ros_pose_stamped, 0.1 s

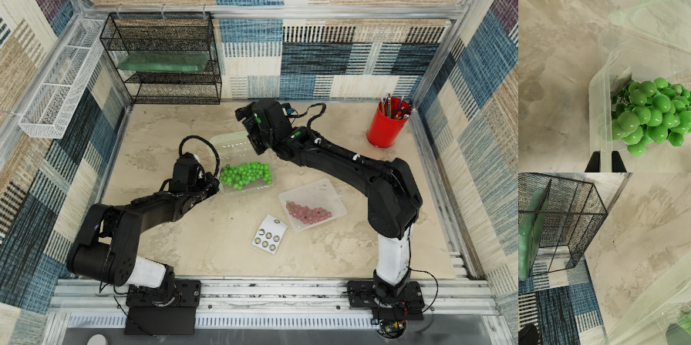R 425 78 233, 72 49 -50, -31 -41 -85, 90. L 327 184 66, 64 -37 -67, 14 -81 58, 8. Camera -186 28 925, 54 2 -84, 1 -100 -1
right_pose: {position: {x: 0.4245, y: 0.0782, z: 0.2327}, orientation: {x: -0.796, y: 0.340, z: -0.270, w: 0.422}}
right_gripper: {position: 0.0904}
left_pose: {position: {x: 0.3272, y: 0.1843, z: 0.0655}, orientation: {x: 0.898, y: 0.168, z: 0.309, w: 0.263}}
left_gripper: {position: 0.0083}

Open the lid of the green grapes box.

right_pose: {position: {x: 0.4551, y: 0.0806, z: 0.2320}, orientation: {x: -0.805, y: 0.335, z: -0.264, w: 0.413}}
left_pose: {position: {x: 0.3276, y: 0.1834, z: 0.0665}, orientation: {x: 0.897, y: 0.168, z: 0.310, w: 0.267}}
left_gripper: {position: 0.0000}
